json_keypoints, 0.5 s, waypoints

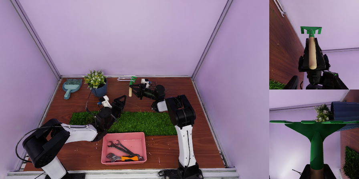R 485 -44 174, 36 93 9, -5 12 -99, 17. L 375 3 190, 88 -48 -7, -1 -17 99, 52. Camera -108 -41 859, 64 -3 -76, -3 -100 1
{"right": {"points": [441.1, -155.6, 163.4, 485.5, -46.4, 192.6, 483.6, -42.1, 156.3]}, "left": {"points": [269.8, 60.7, 198.5, 374.4, -2.6, 225.6, 375.3, 9.4, 154.7]}}

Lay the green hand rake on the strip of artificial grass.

{"right": {"points": [441.1, -152.0, 172.6, 482.4, -41.7, 198.0, 482.6, -39.0, 178.2]}, "left": {"points": [270.0, 57.9, 202.2, 374.0, -5.6, 230.2, 375.5, 5.2, 160.6]}}
